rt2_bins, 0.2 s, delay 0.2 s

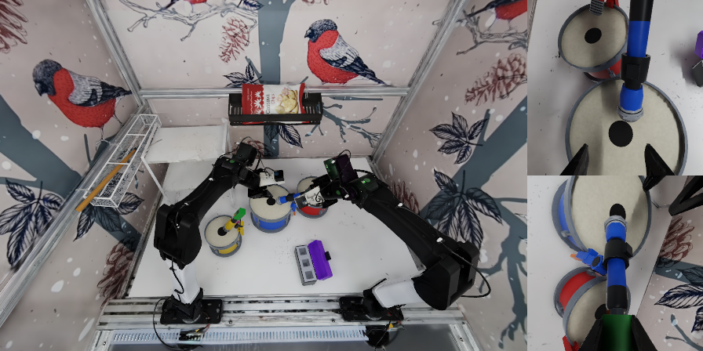R 334 -115 242, 48 40 -78, 71 35 62, 24. L 370 32 213, 16 -62 -76, -98 2 -21, 46. Camera -124 59 879, 65 -1 -76, -1 -100 0

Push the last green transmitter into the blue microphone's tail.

0 128 128 128 128 128 128 255 128 125 124 128 130 125 130
